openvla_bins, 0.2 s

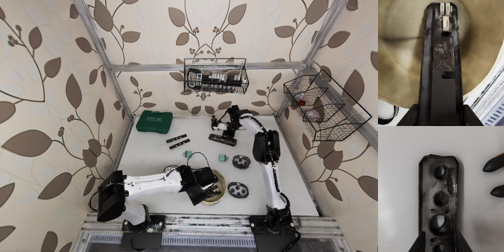R 236 67 1053, -30 53 79, 32 -73 61, 31. L 41 331 751, 20 59 78, 46 65 -61, 49. Camera 887, -4 -66 -75

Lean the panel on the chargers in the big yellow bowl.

128 128 128 128 128 128 171 128 129 128 129 127 129 172
